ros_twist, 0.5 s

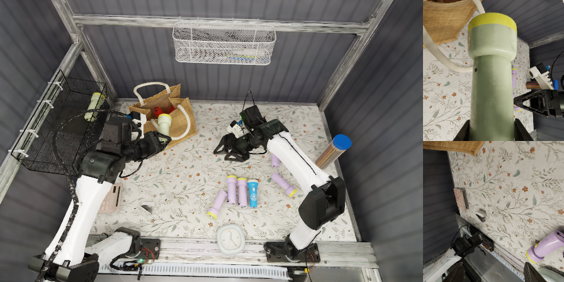R 302 -27 224, -4 71 -70, -2 -70 -71, 55. L 292 172 325, 60 -53 -59, 3 -73 69, 38. Camera -98 6 968, 53 1 -85, 2 -100 0

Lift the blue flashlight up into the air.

right_twist: {linear: {x: -0.043, y: -0.098, z: -0.085}, angular: {x: -0.42, y: -0.02, z: -0.02}}
right_gripper: {position: 0.049}
left_twist: {linear: {x: 0.046, y: 0.117, z: 0.040}, angular: {x: 0.43, y: -0.13, z: 0.05}}
left_gripper: {position: 0.000}
